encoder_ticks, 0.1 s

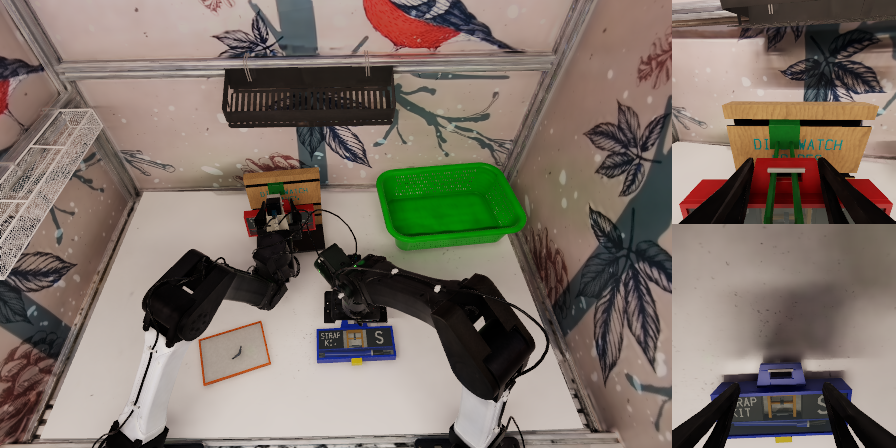R joints 40 103 67 -43 9 40, 289 -99 53, 22 -1 -98, -1 -100 0, 82. L joints -33 134 71 72 -39 6, 538 85 159, 99 11 12, 11 -99 0, 63. Camera -116 -58 876, 63 0 -77, -2 -100 -1
2500,3216,2806,1554,2147,2499,82,1674,3571,2858,2869,1605,2114,63

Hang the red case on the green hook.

2500,3216,2806,1554,2147,2499,82,1684,3594,2883,2891,1624,2124,22
